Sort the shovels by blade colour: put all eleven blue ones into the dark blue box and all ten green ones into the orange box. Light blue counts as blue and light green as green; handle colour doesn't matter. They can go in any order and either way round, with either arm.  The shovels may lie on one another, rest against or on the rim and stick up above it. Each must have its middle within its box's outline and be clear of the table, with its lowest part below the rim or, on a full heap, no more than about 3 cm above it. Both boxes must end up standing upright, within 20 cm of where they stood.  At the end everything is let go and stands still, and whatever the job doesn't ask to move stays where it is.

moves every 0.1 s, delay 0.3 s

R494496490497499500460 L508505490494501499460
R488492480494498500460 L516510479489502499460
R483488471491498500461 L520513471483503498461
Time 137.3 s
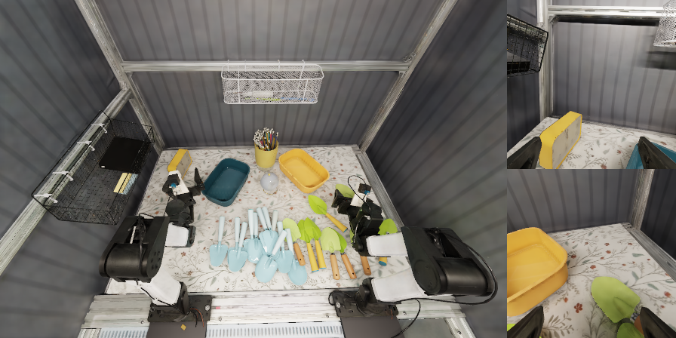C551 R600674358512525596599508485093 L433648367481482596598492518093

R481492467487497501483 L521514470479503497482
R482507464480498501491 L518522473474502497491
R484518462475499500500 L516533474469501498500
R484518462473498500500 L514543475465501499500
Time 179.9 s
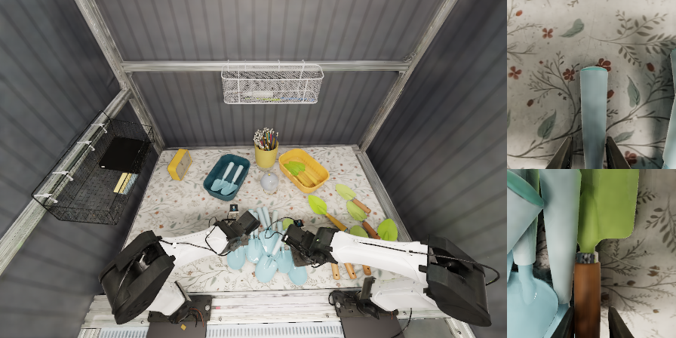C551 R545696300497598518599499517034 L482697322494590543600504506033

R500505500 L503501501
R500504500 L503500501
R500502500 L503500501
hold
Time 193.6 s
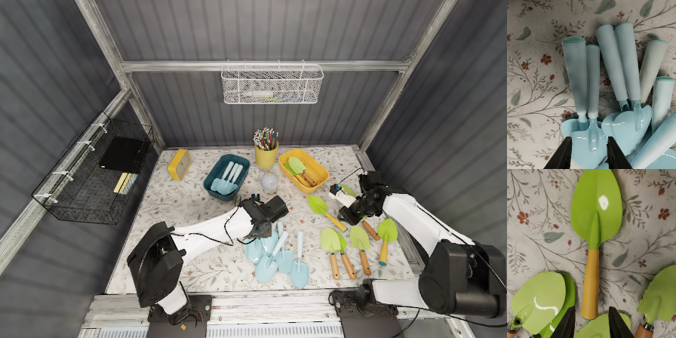C551 R588681333482596522578500562034 L502680319497596528600502502035

hold
hold
hold
R497512504498502498500 L503513505498501499483
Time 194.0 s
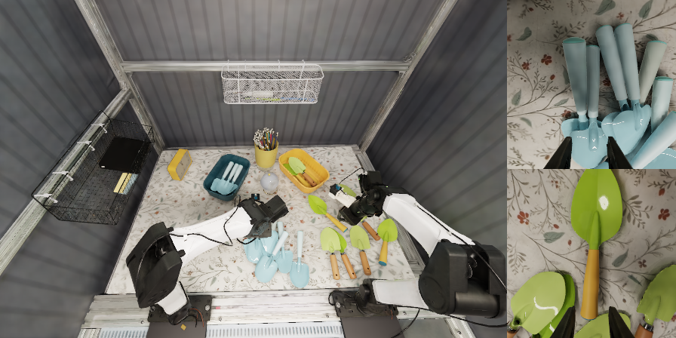C551 R588681333482596522578500562034 L502680319498596529600502502035

R495523506496504497500 L504523509497502499483
R496525505495504497500 L504525508496502499491
R498530504495505496500 L503532507495502500500
R501528503496506496500 L502532506495502500500
R501527503497505496500 L502531505496502500500
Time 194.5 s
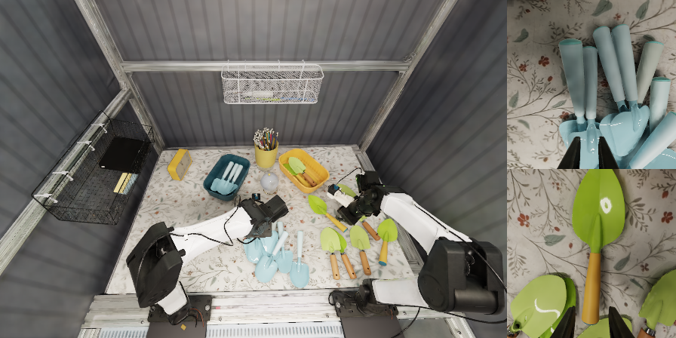C551 R586683334482596521578501563034 L503681320499596529600501501019

R501524503497505496500 L502528504496501500500
R502519502498504497500 L502522503497501500500
R502517502498503497500 L501520503497500499500
R502517501498503497500 L500520502497500500500
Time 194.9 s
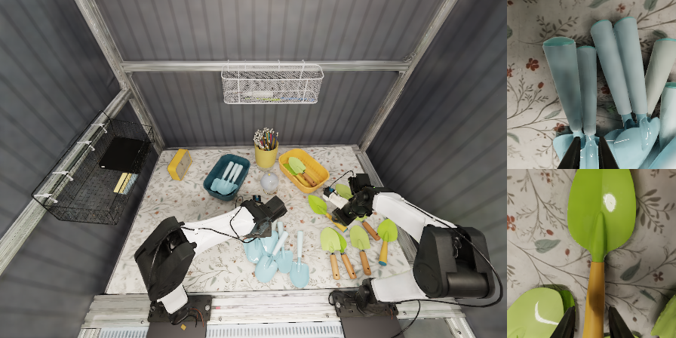C551 R585690335484597518579502561034 L503687321499596526600502499019

R502518500498503497500 L499521502497500500500
R502519499498502498500 L499522501497500501500
R502518498498502498500 L498522501497500501500
R502516499498502498500 L498520501497500501500
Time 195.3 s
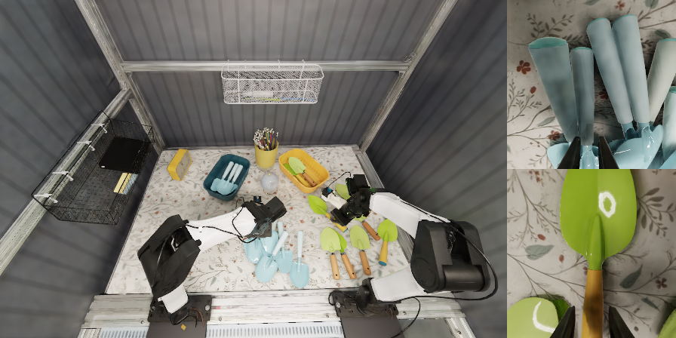C551 R585693336485597518580501560034 L504690322500596527600501499019

R502513498498502498500 L498517500497500501500
R502510498498502498500 L498515500497500500500
R502510497497502498500 L498514500497500500500
R502510497497502498500 L498514499497500501500
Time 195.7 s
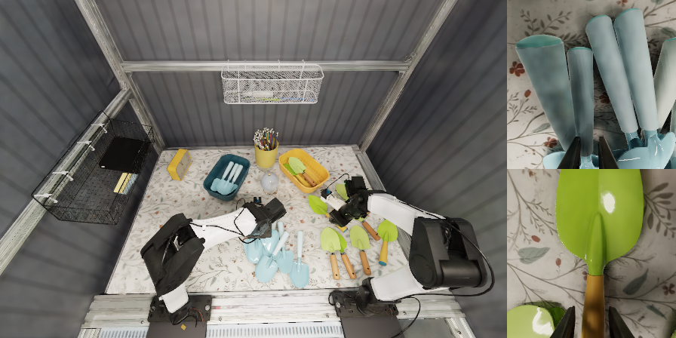C551 R585696336485597518580501560034 L504692323499596527600501499019

R502510497497502498500 L498513499497500501500
R502508497498502498500 L498513499497500501500
R501504498 L499512498497500501500
R501502499 L499512498497500501500
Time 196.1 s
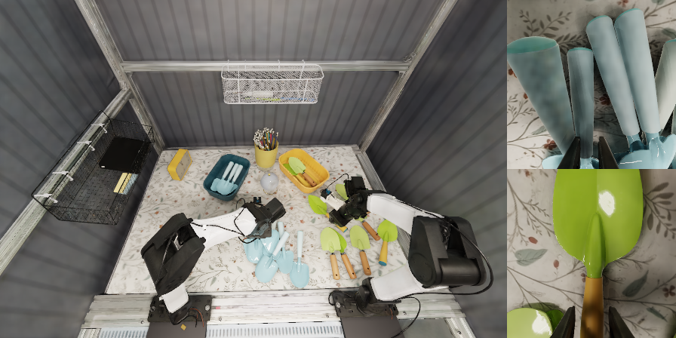C551 R585696337486597518581501559034 L504693323500596527600501499019

L499512498497500501500
L499512498497500501500
L499511498497500501500
L499512498497500501500
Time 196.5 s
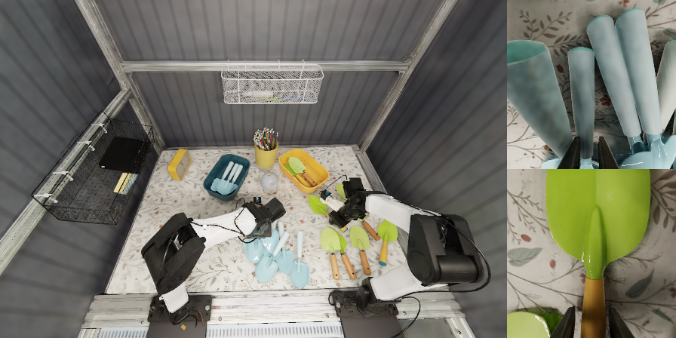C551 R586698336487598517581501558034 L504693323500596527600501499019

L498512498497500501507
L497512498497500501507
L496512498497500501505
L495511497496500502500
L495511496496500502500
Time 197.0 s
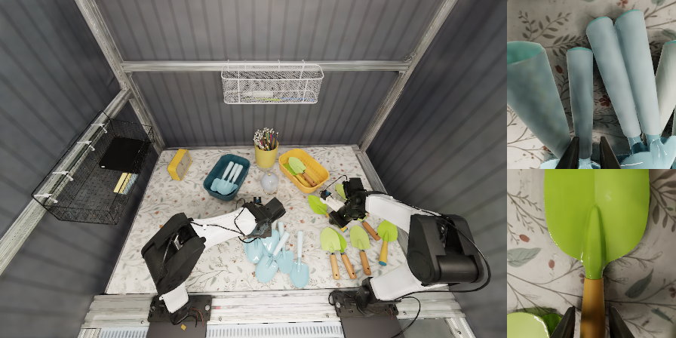C551 R586698336488598517582500558034 L504693323500596527600500499023

L494511496497500502500
L494511496497500502500
L494511496497500502500
L494511496497500502500
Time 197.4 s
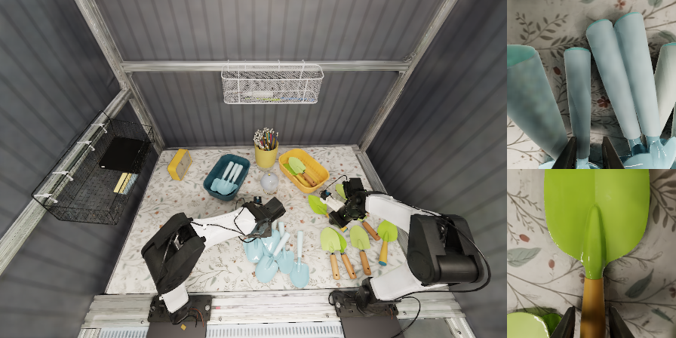C551 R586698336488598517582500558034 L505693324501596527600499499026

L494511496497500502500
L493504496497500502500
L492496496497500502500
L491496496497500502500
L491496497497499502500
L492499497497499502500
L492502497498499502500
L494504497
L497506497
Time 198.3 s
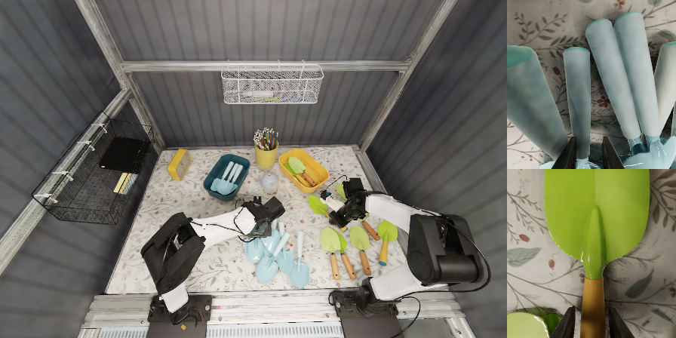C551 R586698336488598517582500558034 L504693324501597526600499498026

L499506499
L500507500
L500505500
L500502500
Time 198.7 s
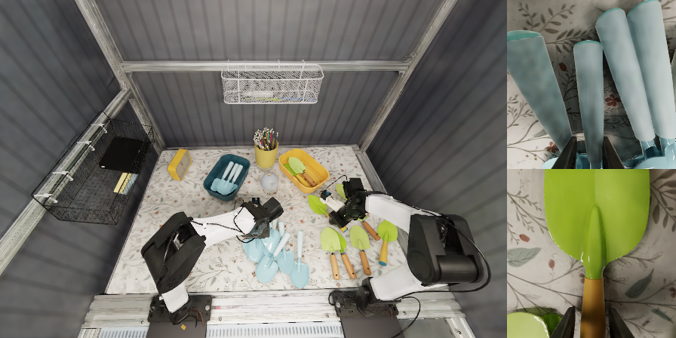C551 R586698336488598517582500558034 L502695323499597524600501499026

hold
hold
hold
hold
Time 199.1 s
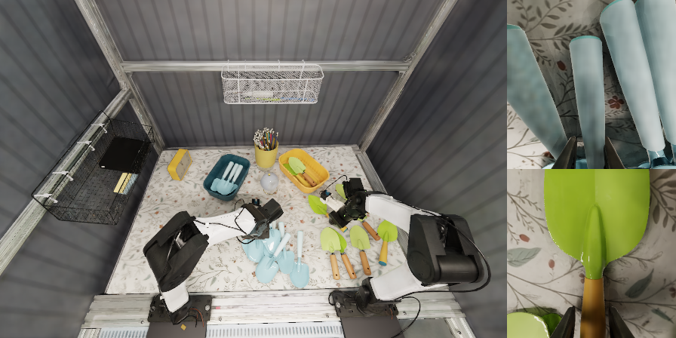C551 R586698336488598517582500558034 L502697323499597524600501499026

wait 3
R500499500500500500466 L501499500500500500474
R500500500500500500466 L501499500500500500474
R500499500500500500480 L500499500500500500484
R500499501500500500480 L500499500500500500484
R500499500500500500480 L501499501500500500484
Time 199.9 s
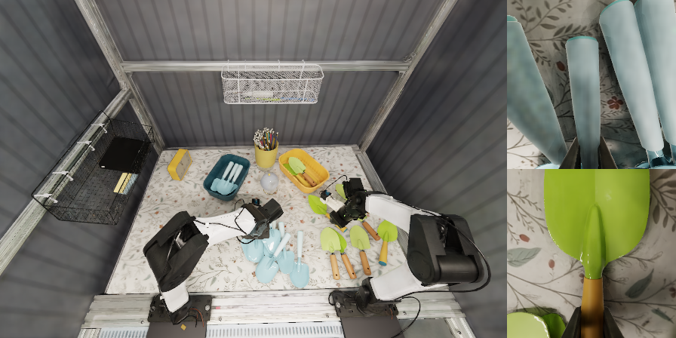C551 R586698336488598517582500558021 L502697323499597524600501499017

R500490493 L495487501
R500480485 L489475501
R500463483 L489458503
R500448486 L491441507
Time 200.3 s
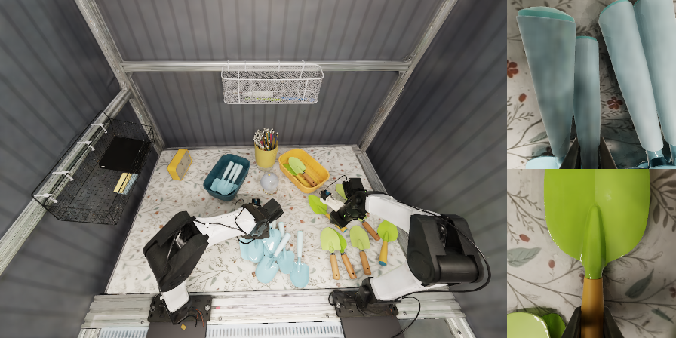C551 R586698336488598517582500558021 L502697323499597524600501499017

R499440493 L494440517502503498490
R499436499 L491449522501504499490
R497443507 L485466526499506501490
R496450511499501501490 L483476529498507502490
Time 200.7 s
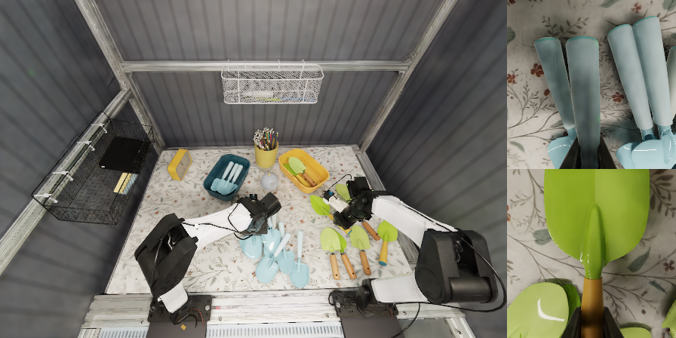C551 R586689331488598516581501558021 L500686325499597524600501500017

R494465519 L485485532499508502490
R493479526498501501490 L487492535499509501490
R491491532 L489496536499510501490
R490496536500501502490 L490495538499511500490
